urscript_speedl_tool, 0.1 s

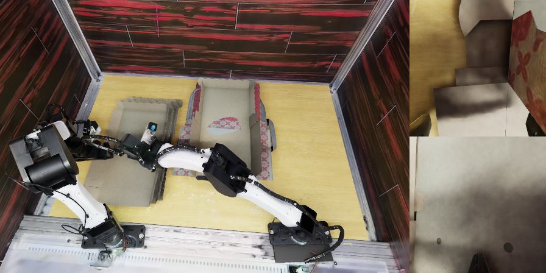R -262 868 498, -35 71 61, 87 49 -6, 0. L -416 862 462, 22 96 19, 98 -21 -5, 89. Camera 889, -1 84 54, 100 1 0

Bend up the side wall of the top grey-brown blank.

speedl(in_tool([0.003, -0.003, -0.004, 0.00, 0.00, 0.00]), a=5) # right
rq_move(255) # right
speedl(in_tool([-0.001, 0.004, -0.004, 0.00, 0.00, 0.00]), a=5) # left
rq_move(0) # left
